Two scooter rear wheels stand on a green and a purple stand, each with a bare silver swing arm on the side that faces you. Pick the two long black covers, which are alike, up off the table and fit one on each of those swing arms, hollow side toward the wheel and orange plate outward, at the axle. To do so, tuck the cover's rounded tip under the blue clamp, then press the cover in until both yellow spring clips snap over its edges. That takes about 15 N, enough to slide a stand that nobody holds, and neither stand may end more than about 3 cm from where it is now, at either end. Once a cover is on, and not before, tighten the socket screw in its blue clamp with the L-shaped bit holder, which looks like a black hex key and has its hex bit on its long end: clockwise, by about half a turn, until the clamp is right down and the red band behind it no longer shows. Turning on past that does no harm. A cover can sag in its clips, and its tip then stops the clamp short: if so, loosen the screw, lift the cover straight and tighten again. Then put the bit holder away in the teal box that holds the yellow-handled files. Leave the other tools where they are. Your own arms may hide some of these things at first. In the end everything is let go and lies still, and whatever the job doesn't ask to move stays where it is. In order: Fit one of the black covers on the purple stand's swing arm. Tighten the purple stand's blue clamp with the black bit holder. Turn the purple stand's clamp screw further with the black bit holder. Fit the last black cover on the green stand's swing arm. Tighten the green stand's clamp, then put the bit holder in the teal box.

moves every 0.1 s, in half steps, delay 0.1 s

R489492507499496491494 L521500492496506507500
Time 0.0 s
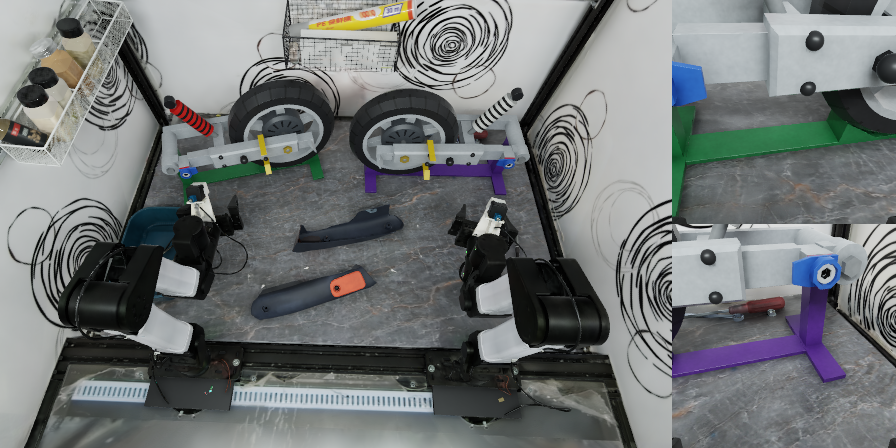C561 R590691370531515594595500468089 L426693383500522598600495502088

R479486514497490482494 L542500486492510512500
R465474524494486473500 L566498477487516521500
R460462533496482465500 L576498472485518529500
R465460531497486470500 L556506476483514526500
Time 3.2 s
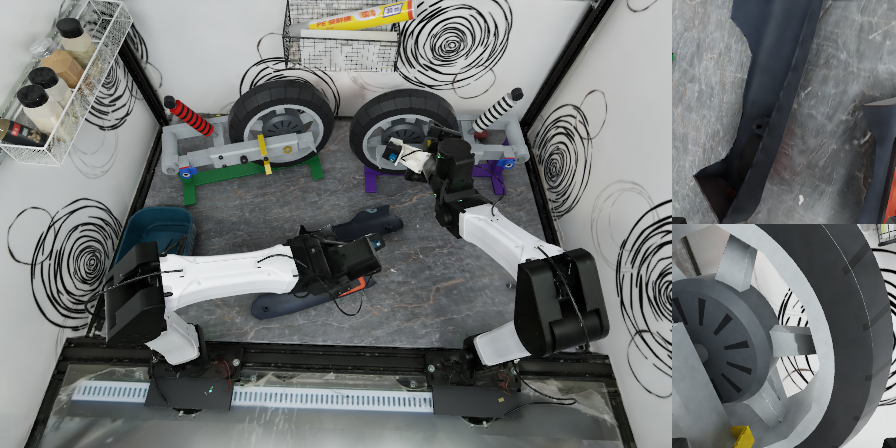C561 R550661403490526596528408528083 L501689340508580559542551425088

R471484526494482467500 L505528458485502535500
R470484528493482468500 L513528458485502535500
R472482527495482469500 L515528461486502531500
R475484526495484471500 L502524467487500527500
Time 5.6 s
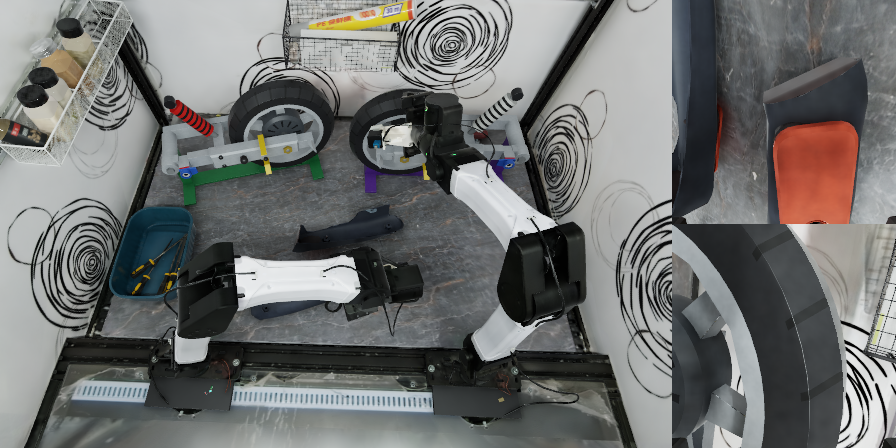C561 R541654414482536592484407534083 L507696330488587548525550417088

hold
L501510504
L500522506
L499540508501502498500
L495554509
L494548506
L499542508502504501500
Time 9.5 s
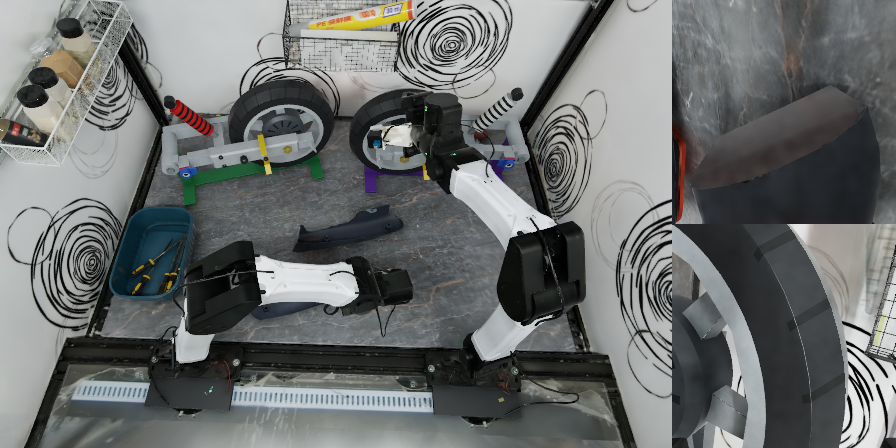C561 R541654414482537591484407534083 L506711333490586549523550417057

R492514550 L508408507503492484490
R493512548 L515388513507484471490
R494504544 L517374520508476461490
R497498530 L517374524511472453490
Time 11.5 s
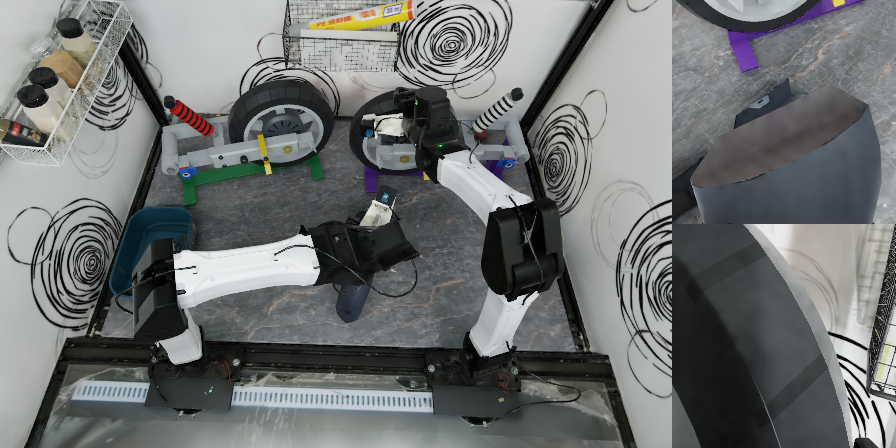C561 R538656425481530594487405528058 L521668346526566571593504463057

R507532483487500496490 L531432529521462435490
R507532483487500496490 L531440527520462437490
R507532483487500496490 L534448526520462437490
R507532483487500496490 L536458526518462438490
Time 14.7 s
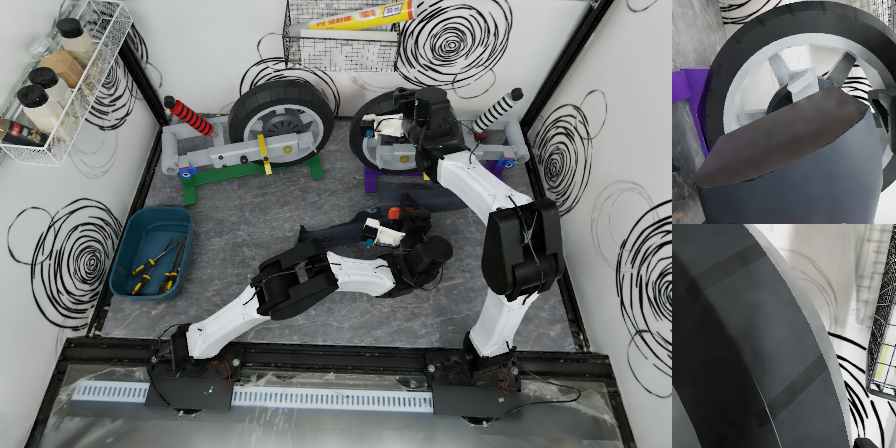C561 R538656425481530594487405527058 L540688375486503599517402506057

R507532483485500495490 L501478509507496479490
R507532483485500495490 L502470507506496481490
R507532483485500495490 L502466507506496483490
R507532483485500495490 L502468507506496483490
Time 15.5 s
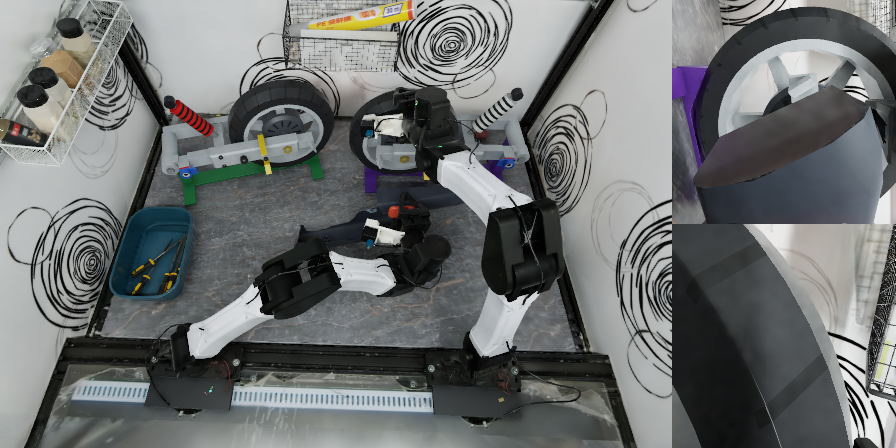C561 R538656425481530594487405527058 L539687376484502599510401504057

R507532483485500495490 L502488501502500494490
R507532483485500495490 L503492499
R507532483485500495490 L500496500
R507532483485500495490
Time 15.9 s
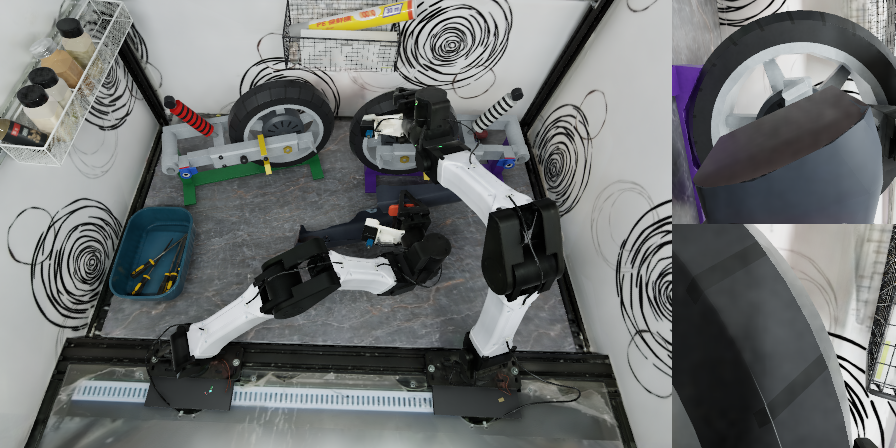C561 R538656425481530594487405527058 L539686376484502599507400503057

R507532483485500495490
R507532483485500495490 L501496511
R507532483485500495490 L501496523
R507532483485500495490 L502494539503500499490
R507532483485500495490 L503496549
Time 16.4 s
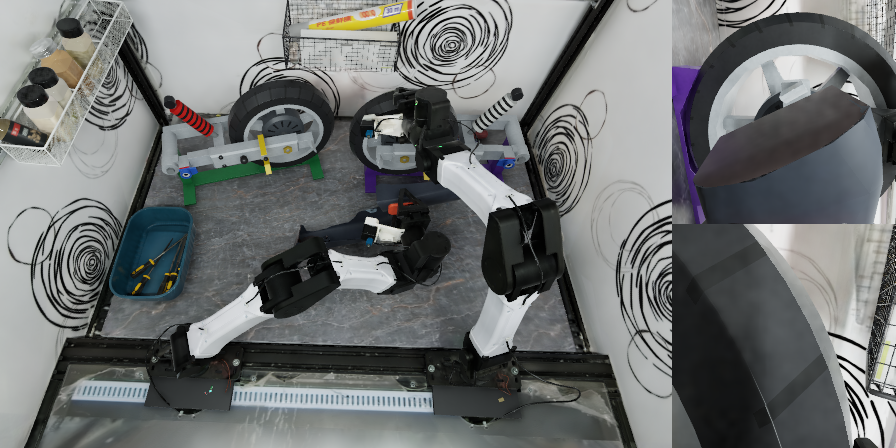C561 R538656425481530594487405527058 L539685378483501598506400502057

R507532483485500495490 L507506538
R507532483485500495490 L509522532498504508490
R507532483485500495490 L512526527498504506490
R507532483485500495490 L512524527499504504490
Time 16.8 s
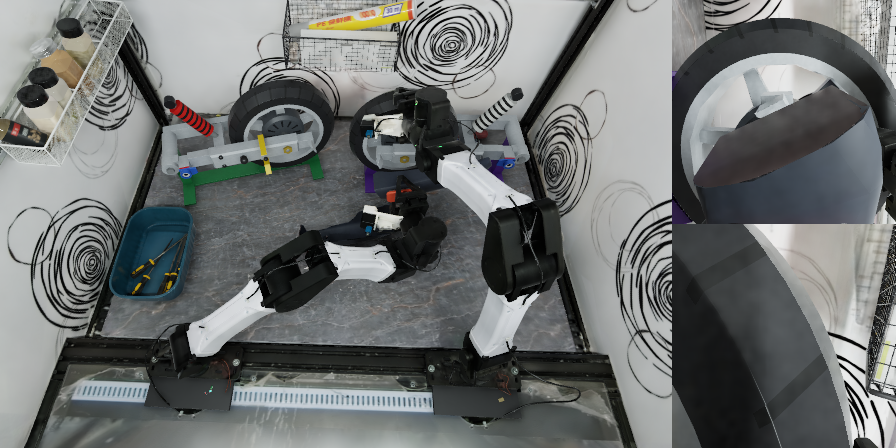C561 R538656425481530594487405527058 L538682384481500598503400501057

R507532483485500495490 L510522526
R507532483485500495490 L509518524499504502490
R507532483485500495490 L509514524
R507532483485500495490 L509514518500504500490
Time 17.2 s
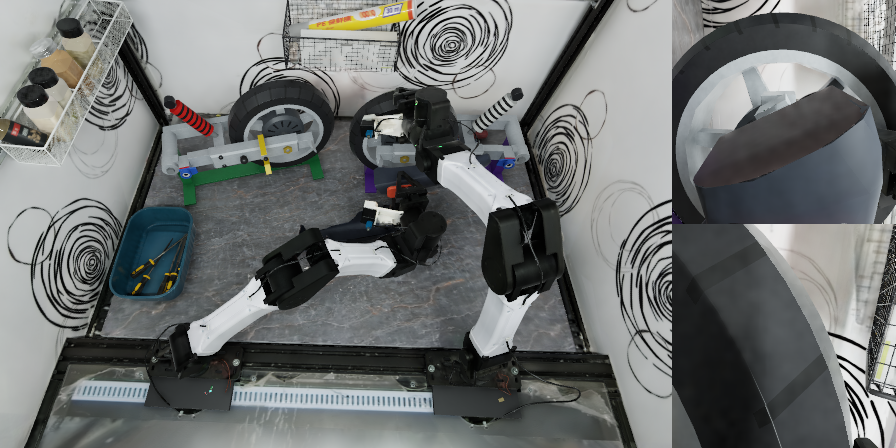C561 R538656425481530594487405527058 L539682387481500598503400501057

R507532483485500495490 L508512520501504498490
R507532483485500495490 L506510521501502496490
R507532483485500495490 L506510521
R507532483485500495490 L503510518
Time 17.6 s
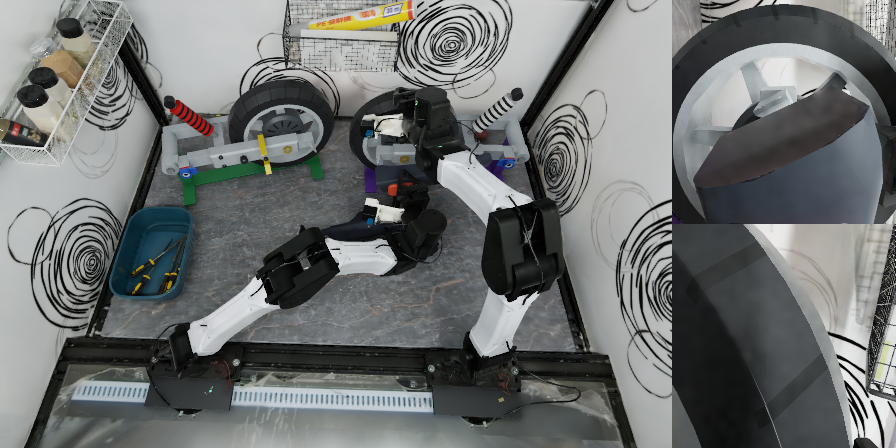C561 R538656425481530594487405527058 L540682389482500598503400501057

R507532483485500495490 L500508515
R507532483485500495490 L498508512
R507532483485500495490 L498508512
R507532483485500495490 L498508512
R507532483485500495490 L498508512
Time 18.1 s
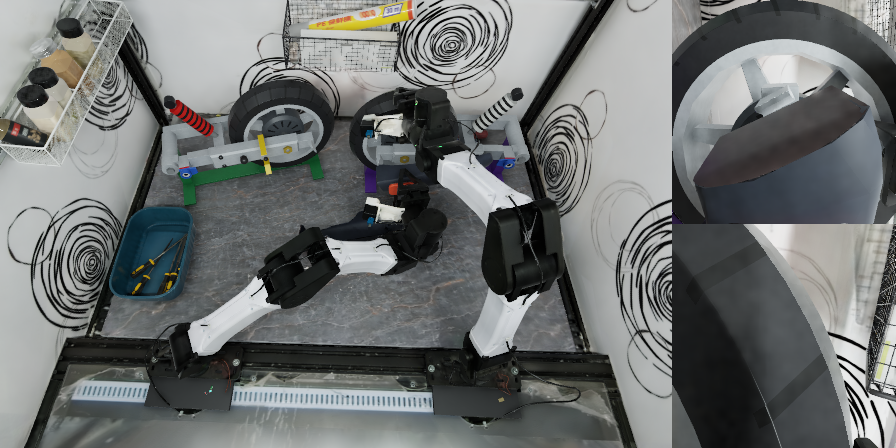C561 R538656425481530594487405527058 L540683389483500598503400501057

R507532483485500495490 L498506508
R507532483485500495490 L499502504
R507532483485500495490
R507532483485500495490
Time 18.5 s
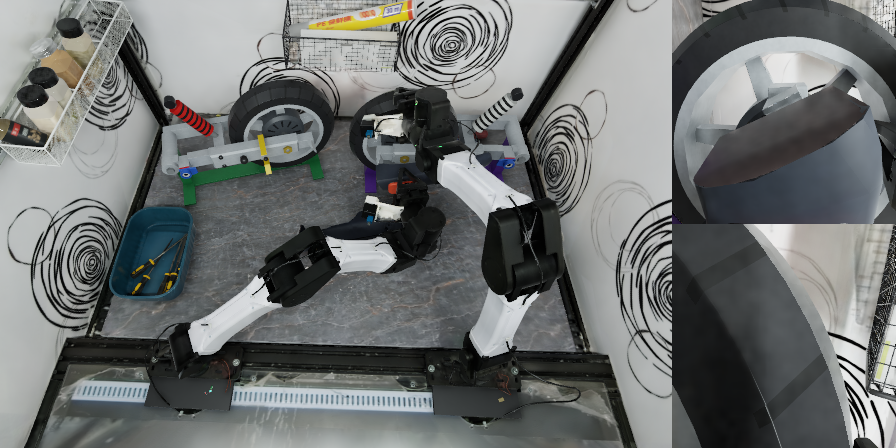C561 R538656425481530594486405527058 L540684391483500599503400501057

R507532483485500495490
R507532483485500495490
R507532483485500495490
R507532483485500495490
R507532483487500496490
R507532483485500495490
R507532483485500495490
R507532485485502495490
R507532485485502495490
R507532485485500495490
R507532485485500495490
R507532485485500495490
R507532485485500495490
R507532485485502495490
R507532485485502495490
R507532485485500495490 L498498506
R507532485485500495490 L501498511501500496490
R507532485485500495490 L503498516
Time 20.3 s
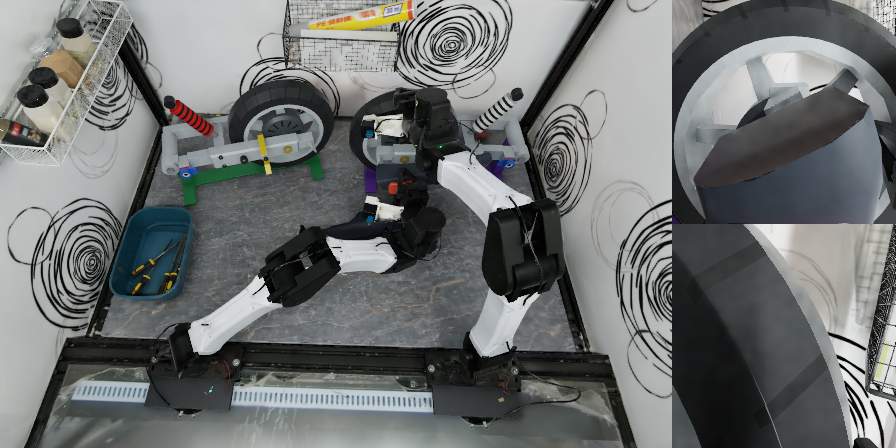C561 R538656425481529594486405527058 L540684391483500599503400501057

R507532485485500495490 L507496519
R507532485485500495490 L515494519
R507532485485502495490 L521494519503502499490
R507532485485502495490 L524494518
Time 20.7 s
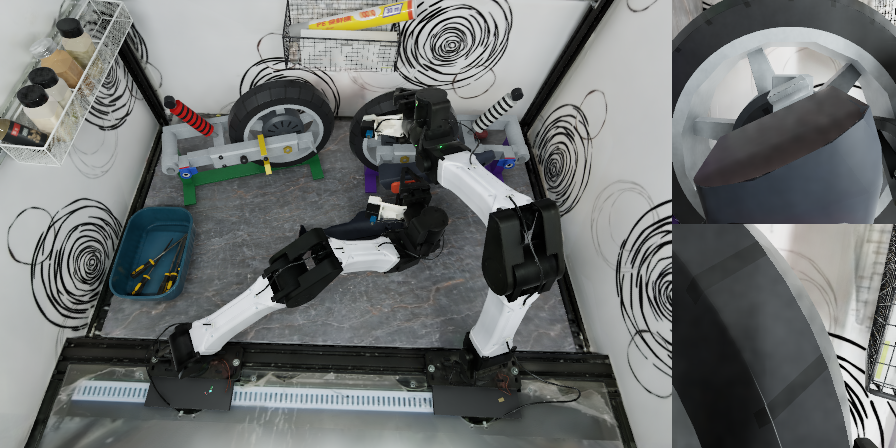C561 R538656425481529594486405527058 L543685392483500598500400500057

R507532485485500495490 L526492517499506502490
R507532485485500495490 L520488521499510504490
R507532485485500495490 L517486526498514506490
R507532485485500495490 L509488537499520504490
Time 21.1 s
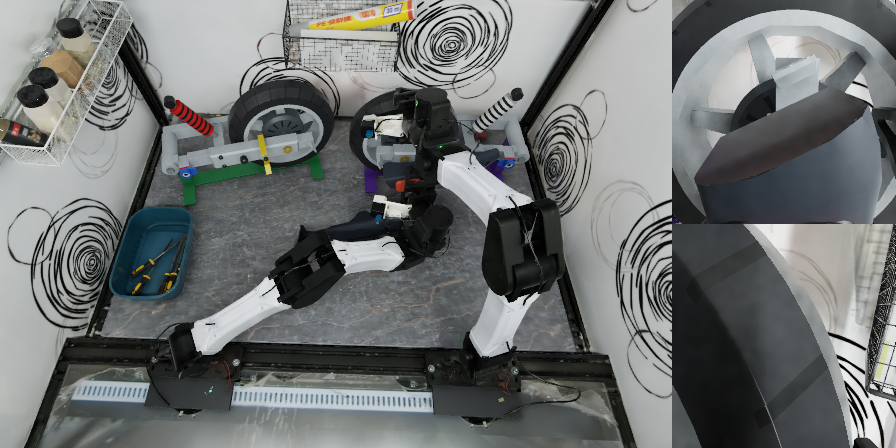C561 R538656425481529594486405527058 L545685393482499598499400499057

R507532485485502495490 L506488546499526504490
R507532485485502495490 L504488554499528504490
R507532485485500495490 L502486551498528506490
R505532485487500496490 L499482548498526508490
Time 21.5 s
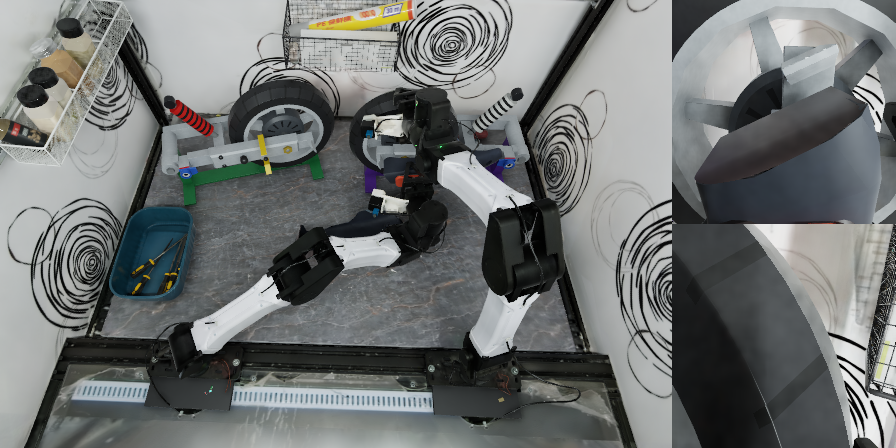C561 R538656425481529594486405527058 L546686397489499599497400499057

R505532485487500496490 L499482556498530508490
R505532485485500495490 L499482563498528508490
R504532482485500495490 L497484568498528508490
R502532482487500496490 L496484570498528508490
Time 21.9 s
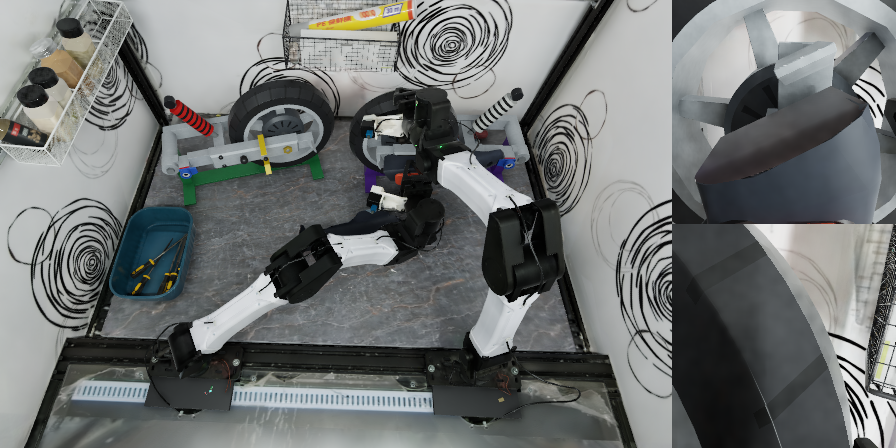C561 R538656425481529594486405527058 L546685398493499600498400499057

R500532481485500495490 L495486574498528506490
R500532479485502495490 L495486580498530506490
R500532479485502495490 L495486589498532506490
R500532479485502495490 L494486591498534506490
R499532477485502495490 L493486592498534506490
R499532477485502495490 L494486591498534506490
R499532477485502495490 L494486591498534506490
R499532477484502497490 L495486582498534506490
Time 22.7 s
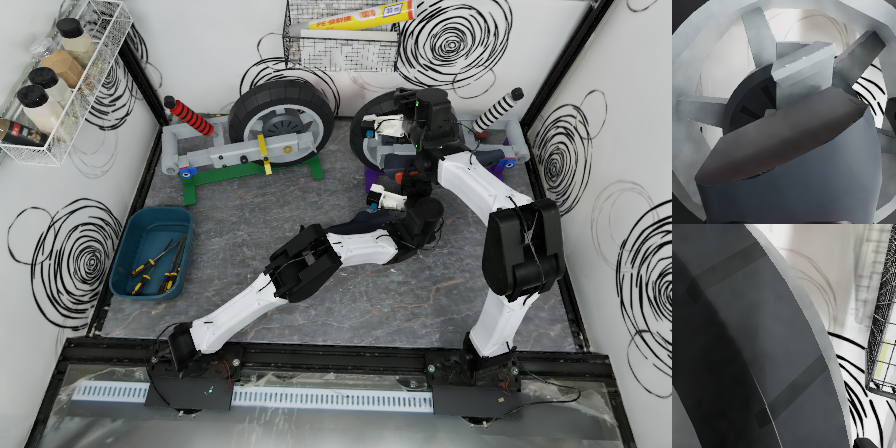C561 R538656425481529594486405527058 L546685399494499600498400499057

R499532477484502497490 L495486576498534506490
R497532476484502497490 L495486576498532506490
R497532476484502497490 L494486570498532506490
R499532477484502497490 L496486564498530506490
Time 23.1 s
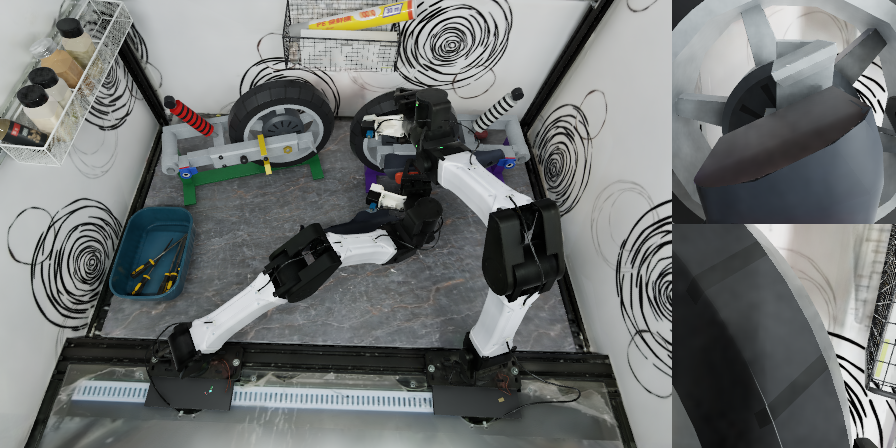C561 R538656425481529594486405527057 L546685399495499600498400499057

R497532476484502497490 L496486566498530508490
R497532476484502497490 L496486566498528508490
R497532476484502497490 L494486565498528508490
R499532477484502497490 L494486565498526508490
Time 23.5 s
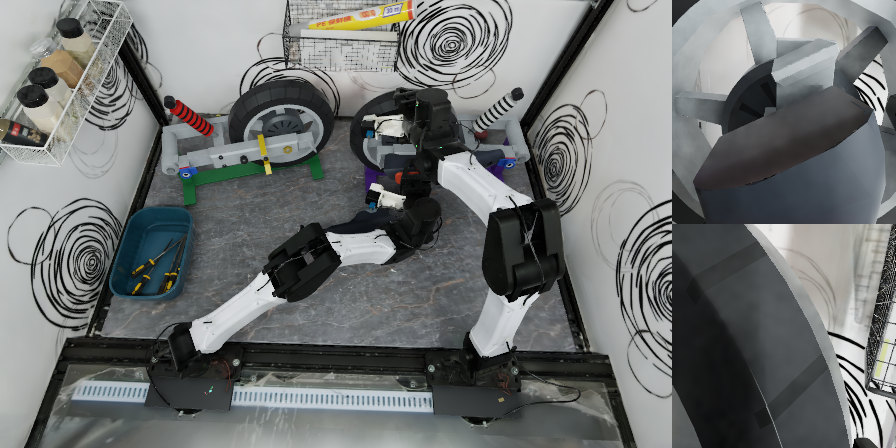C561 R538656425481529594486405527057 L546685399497499600498400499057

R499532477484502497490 L494486565498526508490
R497532476484502497490 L494486565498526508490
R497532476484502497490 L494486565498526508490
R499532477484502497490 L494486565498526508490
R499532477484502497490 L494488557496522505490
R497532476484502497490 L495490549496518505490
R497532476484502497490 L497494537496514505490
R499532477484502497490 L498496527495508503490
R499532477484502497490 L497498516495504503490
R499532477484502497490 L497500510496500501490
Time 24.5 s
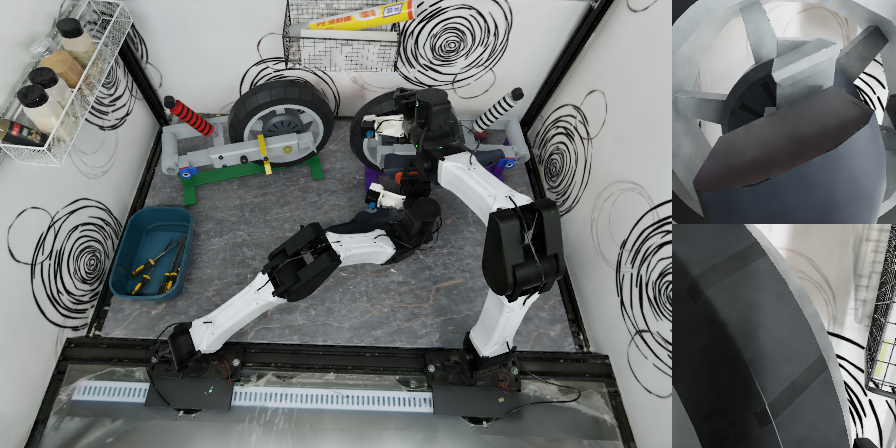C561 R538656425481529594486405526057 L546685399497499600498400499057

R497532476484502497490 L496500507496498501490
R498532479484502497490 L497500501496496501490
R498532479484502497490 L499500497496496501490
R498532480484502497490 L497500497496494501490
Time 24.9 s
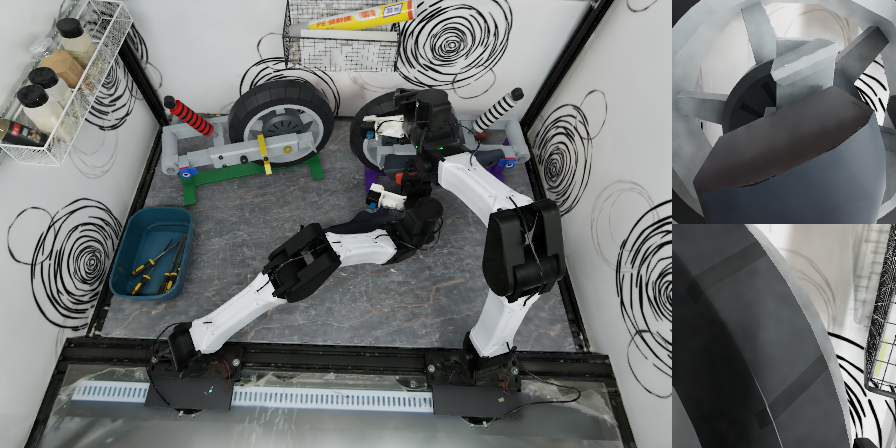C561 R538656424481529594486405526057 L547685398496500600498400500057

R498532480484502497490 L497496497
R498532480484502497490 L496490499499498504490
R498532480484502497490 L498488499
R498532480482502496490 L497484501498500506490
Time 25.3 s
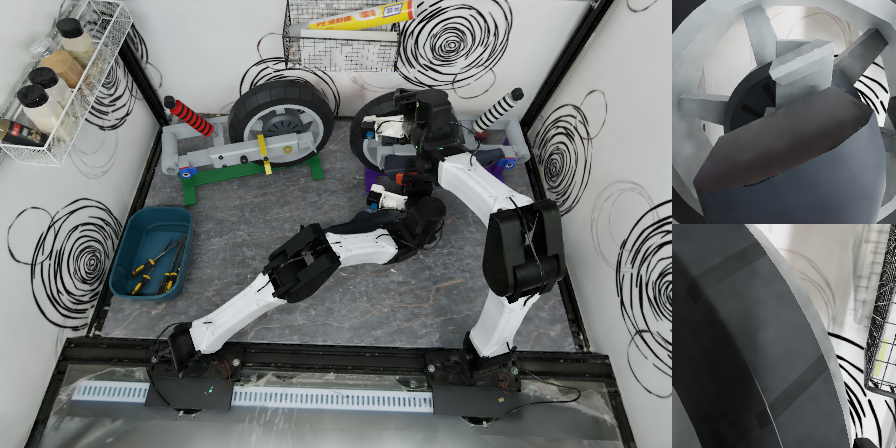C561 R538656424481529594486405526057 L547685398494501600498400501057

R498532480482502496490 L497484501
R498532480484502497490 L497484501
R498532480484502497490 L497484501
R498532480482502496490 L497486501
R498532480484502497490 L497486501
R498532480484502497490 L497486501
R498532480484502497490 L497488501
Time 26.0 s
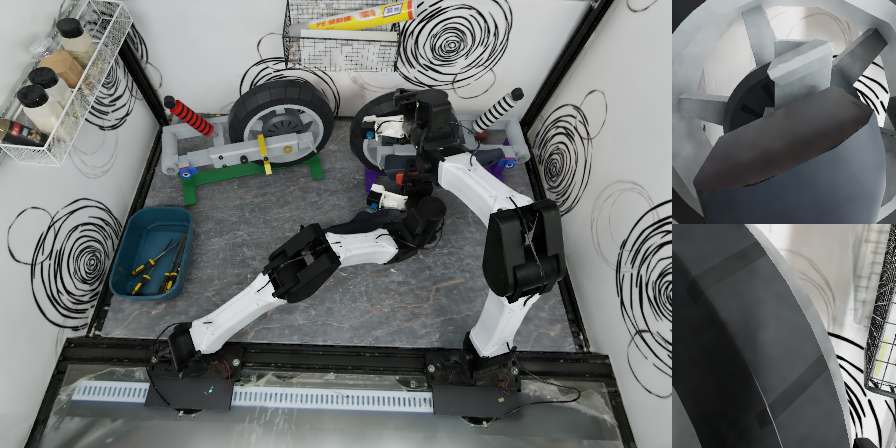C561 R538656424481529594486405526057 L547685398494501600498400501057

R498532480482502496490 L497488501
R498532480484502497490 L497488501
R498532480484502497490 L498492499
R498532480484502497490 L498494499
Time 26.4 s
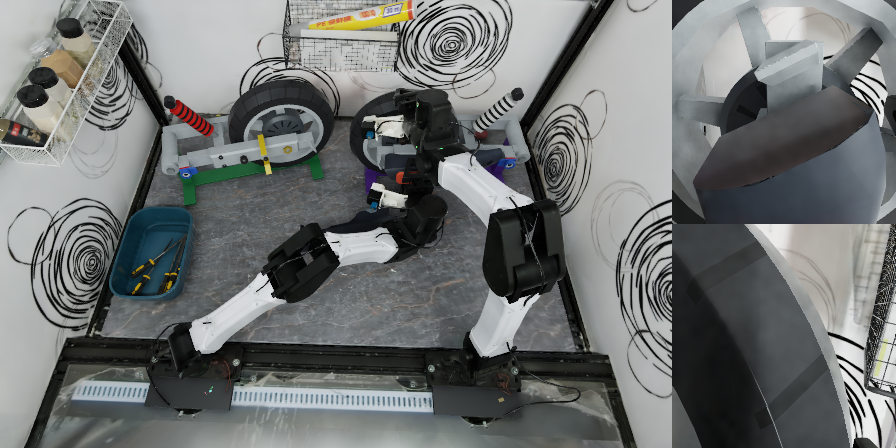C561 R538656424481529594486405526057 L546684398494502600500400502057

R498532480482502496490 L497496501
R498532480482502496490
R498532480484502497490
R498532480484502497490
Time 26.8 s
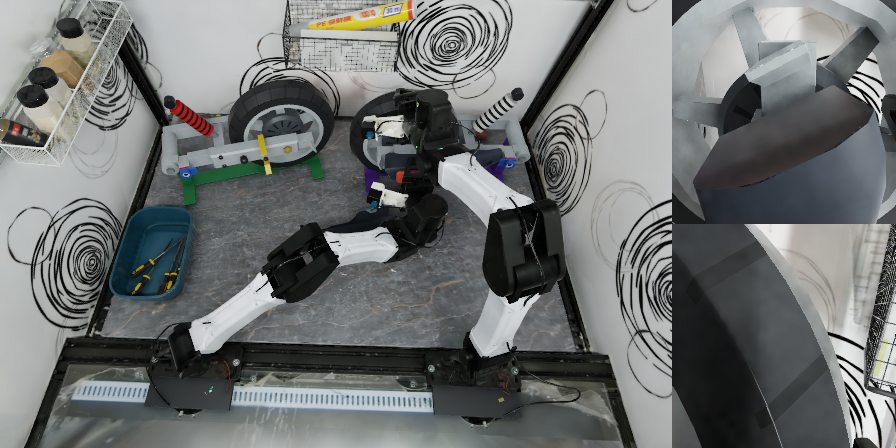C561 R538656424481529594486405526057 L546684398494502600501400502057

R498532480484502497490
R498532480484502497490
R498532480484502497490
R498532480484502497490
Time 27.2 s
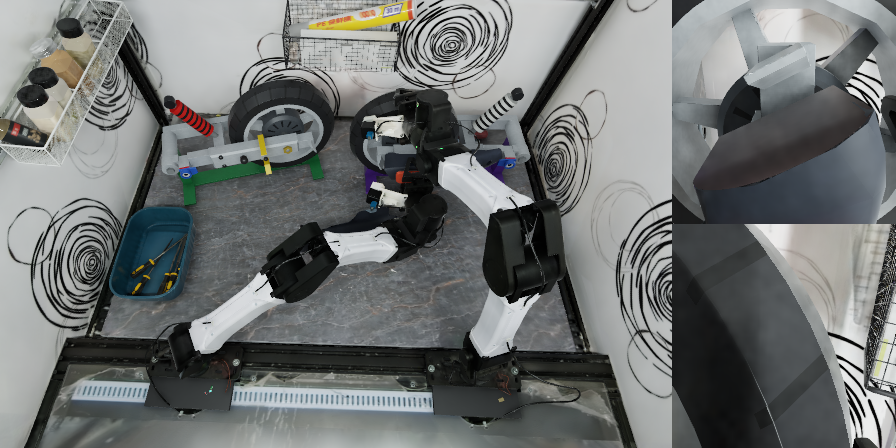C561 R538656424481529594486405526057 L546684398494502600501400502057

R498532480482502496490 L500496506501502498490
R498532480484502497490 L500494515501506498490
R498532480484502497490 L499494523501510498490
R498532480482502496490 L498492531501514498490
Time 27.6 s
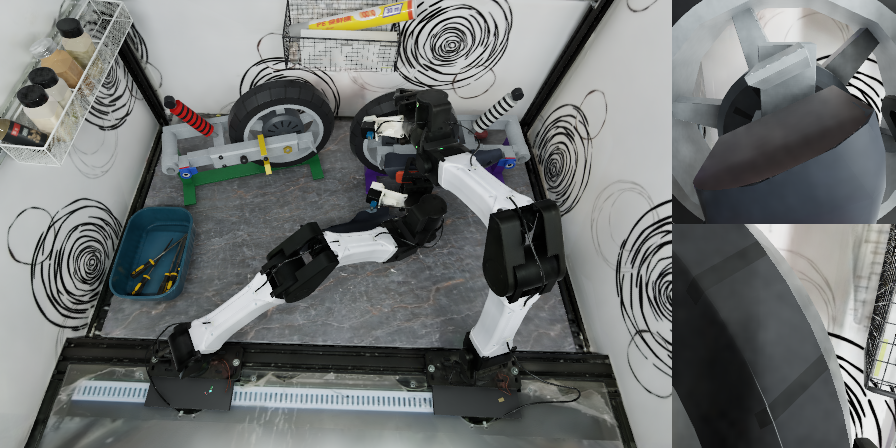C561 R538656424481529594486405526057 L546683398495502600501400502057

R498532480482502496490 L499494535501514498490
R498532480482502496490 L499494537501514498490
R498532480484502497490 L497496537501512496490
R498532480484502497490 L497496535499510496490
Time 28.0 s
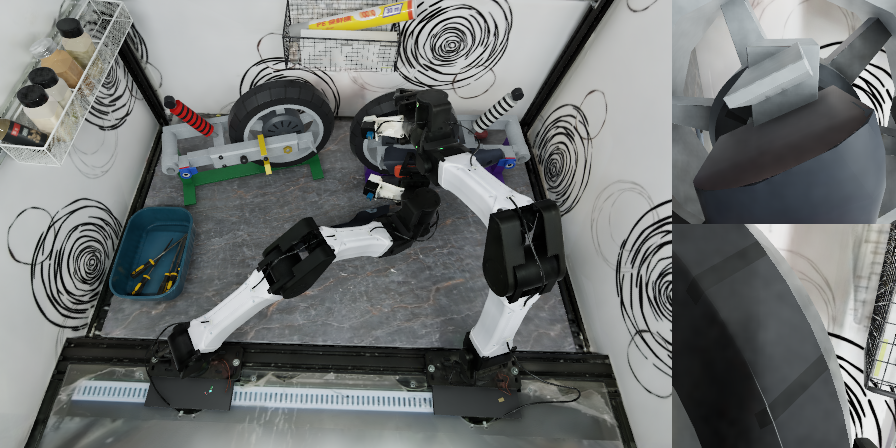C561 R538656424481529594486405526057 L546683402502502600502400502057

R498532480484502497490 L497496535499508496490
R498532480482502496490 L495496541499508496490
R498532480484502497490 L496496545499510496490
R498532480484502497490 L495496549499510496490
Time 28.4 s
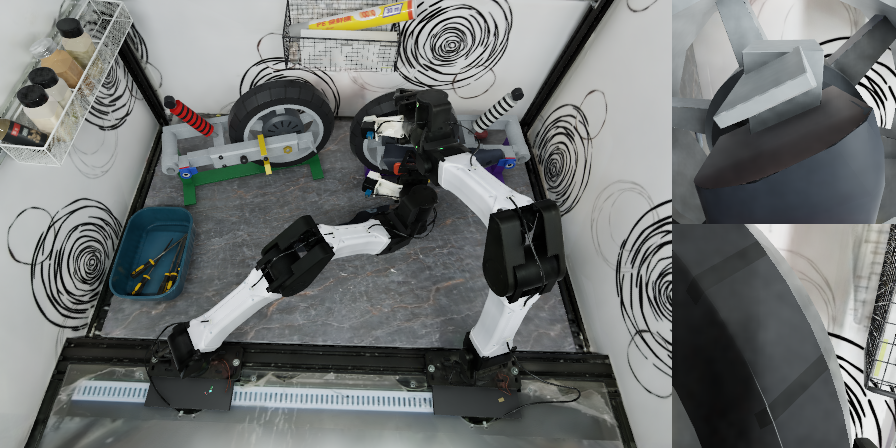C561 R538656424481529594486405526057 L546683404504502600502400502057

R498532480482502496490 L496496545501510496490
R498532480484502497490 L496496539501506496490
R498532480484502497490 L497496528
R498532480482502496490 L496496526
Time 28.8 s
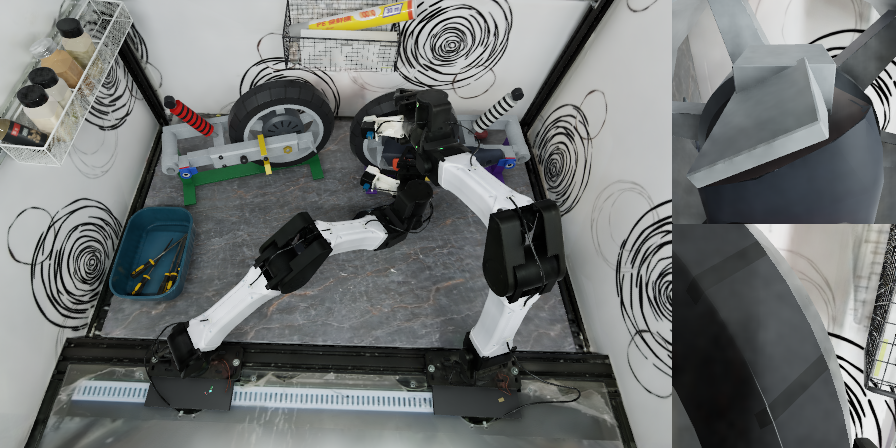C561 R538656424481529594486405526057 L546683407508503600502400503057

R498532480484502497490 L496496520
R498532480484502497490 L497496516
R498532480482502496490 L498496514
R498532480482502496490 L498498508
R498532480484502497490 L497498503
R498532480482502496490 L497498503
R498532480482502496490 L499498504
R498532480484502497490 L501498504
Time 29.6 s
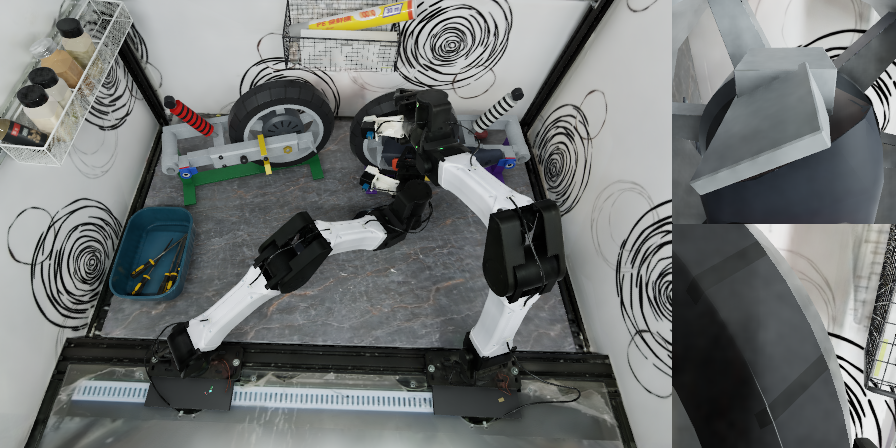C561 R538656424481529594486404526057 L546684407508503600502400502057

R498532480484502497490 L501498504
R498532480482502496490 L501498504
R498532480482502496490 L501498504
R498532480482502496490 L501498504
R498532480484502497490 L501498503
R498532480484502497490
R503524484482502496524
R506516489482502496524
R507510492484502497521
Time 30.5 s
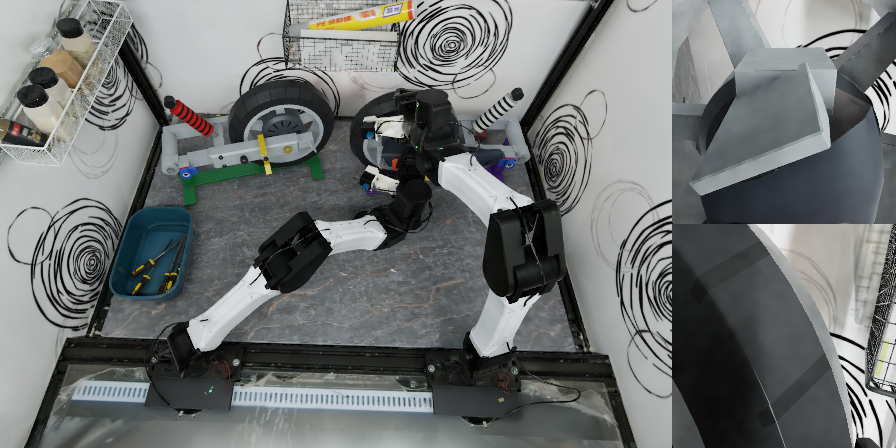C561 R539657423481531593485405529069 L546684407508503600502400502057

R505490504494502498500
R507486498
R506482489
R507472471
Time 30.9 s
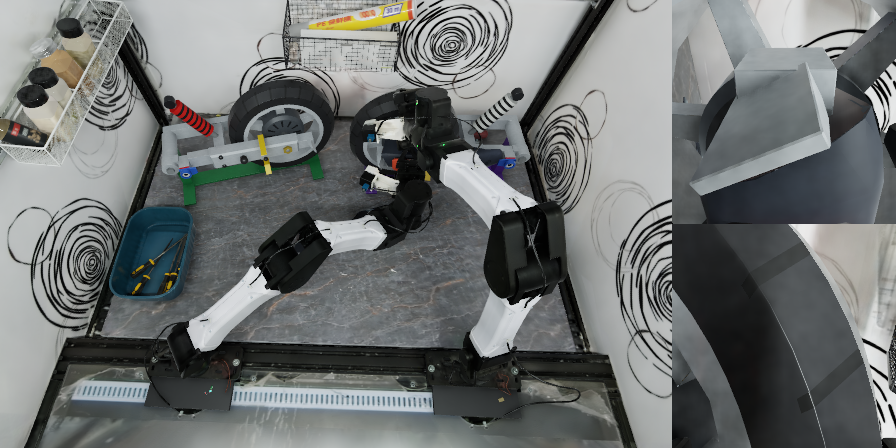C561 R539658422482537591484408535080 L546684407508503600502400502057

R510460455
R517444440
R523428436508500502500
R533422437513502506500
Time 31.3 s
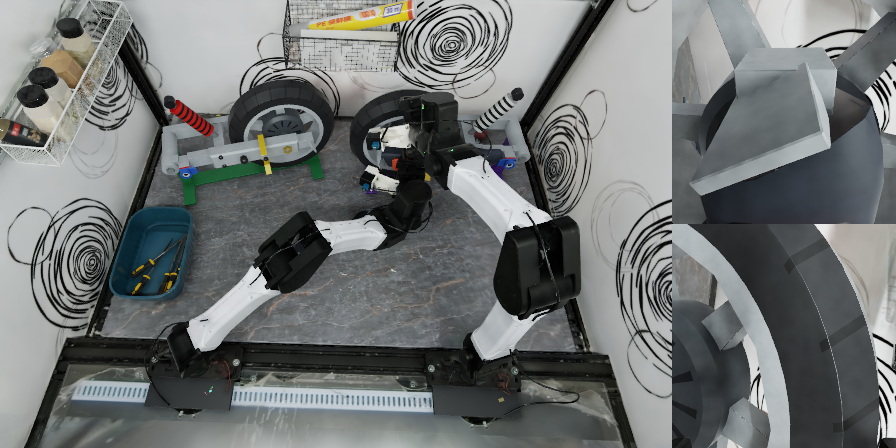C561 R541657413482543589482410540080 L546684407508503600502400502057

R542422440513504511500
R538438462513504511500
R541458469511508518500
R545476470510512526500
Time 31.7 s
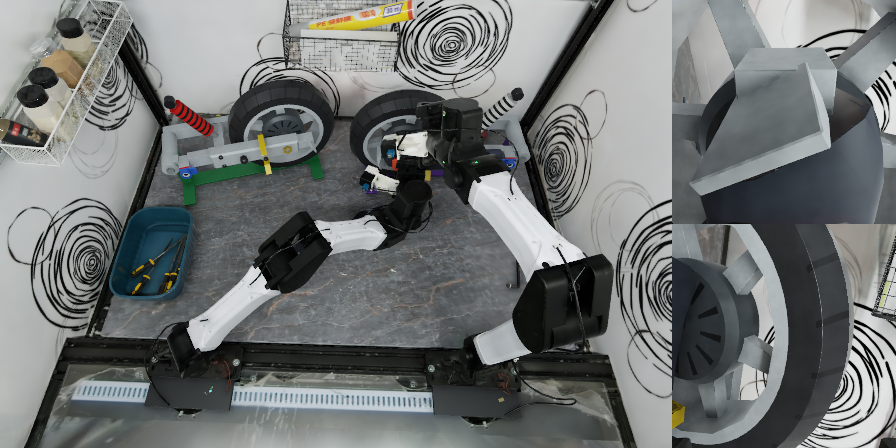C561 R549651402485543589484410541080 L546684407508503600502400502057

R535480477511510525500
R540476479513514531500
R542474482515518538500
R536474486516516535500
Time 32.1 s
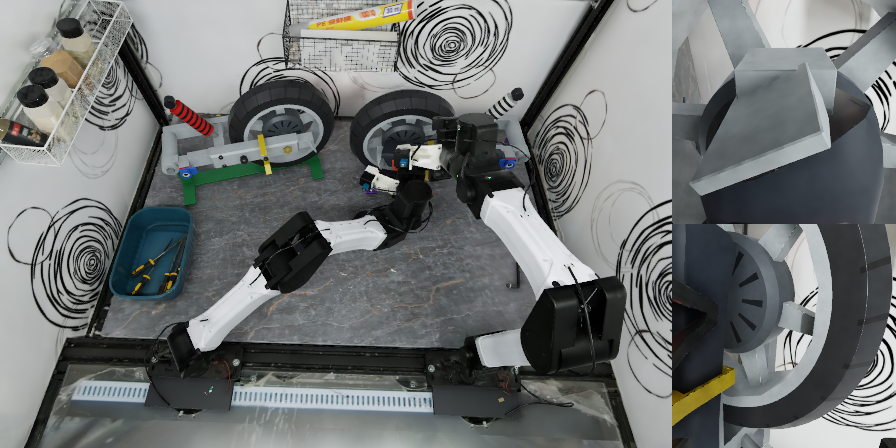C561 R556656395488546588496411546080 L546684407508503600502400502057

R538472487517520537460
R540472486519520540460
R534468492520518536475
R539472489519520538495
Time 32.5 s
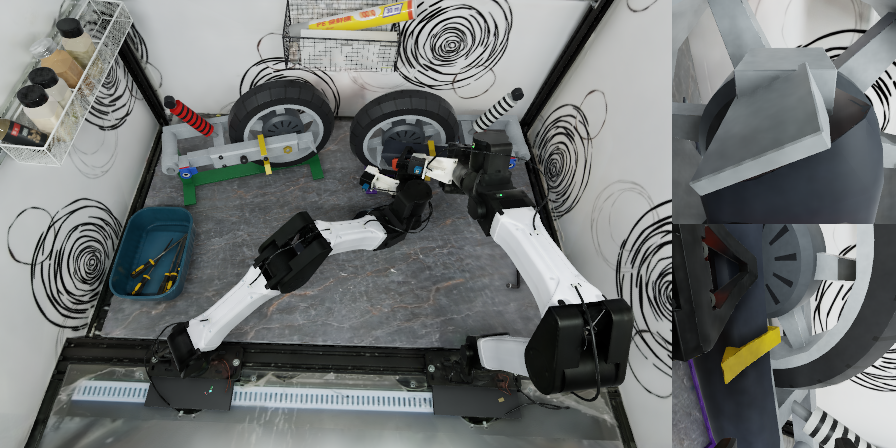C561 R565662389492549587514414550040 L546684407508503600502400502057

R538474487521520540500
R532472491521518534500
R535474488520520536500
R537476489521520538500
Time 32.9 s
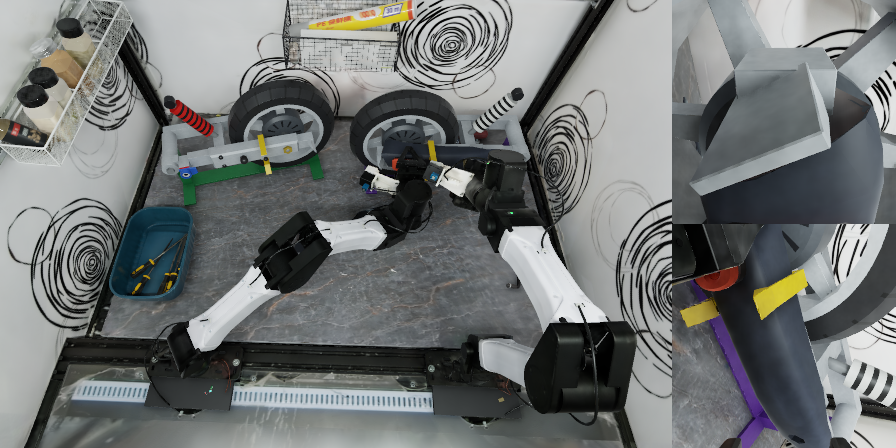C561 R572667383496550586533419549037 L546684407508503600502400502057

R534476492521518532500
R537480491521518534500
R535480488522520536500
R532476493522518530500
